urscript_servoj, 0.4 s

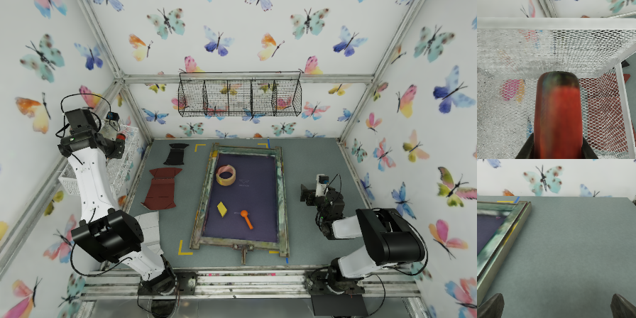R joints 2 90 14 57 0 0, 360 -291 90, 95 3 -33, 3 -100 0, 94. L joints 29 96 110 -61 6 32, 384 493 330, 64 23 -73, 0 -95 -30, 33. Camera -112 48 870, 63 0 -78, -1 -100 0
servoj([0.0334, 1.5757, 0.2430, 0.9923, -0.0042, -0.0082]) # right
rq_move(0) # right
servoj([0.4998, 1.6790, 1.9133, -1.0664, 0.1107, 0.5606]) # left
rq_move(164) # left

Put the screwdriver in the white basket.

servoj([0.5217, 1.6639, 1.7857, -0.9583, 0.1029, 0.5838]) # left
rq_move(255) # left
